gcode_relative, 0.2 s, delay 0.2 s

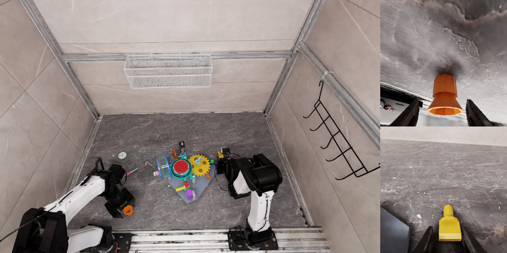R 390 -222 18, 90 18 -39, 19 -98 -1, 38. L 119 235 42, -24 -24 -94, 71 -70 -1, 57. Camera -104 -50 896, 64 0 -77, -2 -100 -1

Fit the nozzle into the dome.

T1 G91 G1 X1.0 Y-2.1 Z0.9 A-0.4 B-0.4 C0.3 S38.6
T2 G91 G1 X0.0 Y0.0 Z0.0 A0.0 B0.0 C0.0 S57.7
